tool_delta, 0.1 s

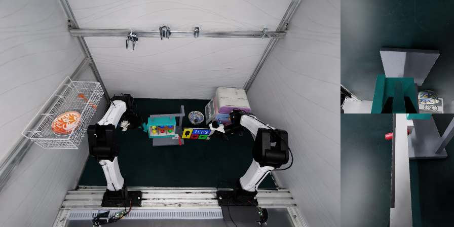R 261 740 444, -79 62 1, -1 -2 100, 4. L -167 718 484, 42 91 -3, -7 7 100, 10. Camera 865, 1 76 64, 100 -1 0

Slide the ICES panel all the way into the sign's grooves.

R500500500500500500496 L500499500500500507490
